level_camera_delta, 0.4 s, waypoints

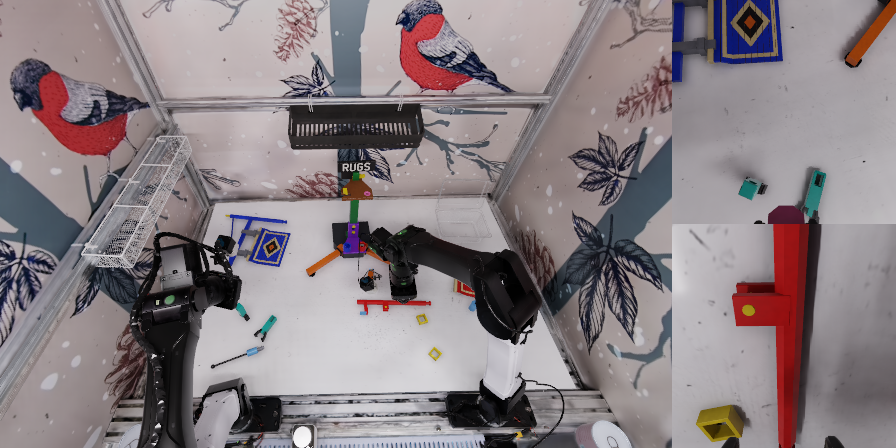R 188 807 416, 17 99 -1, 2 1 100, 35. L -246 639 360, 16 77 62, 97 -1 -24, 14. Camera 876, -1 76 65, 100 1 0

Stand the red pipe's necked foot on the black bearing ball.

R507556503501500501501 L500500500500500500486
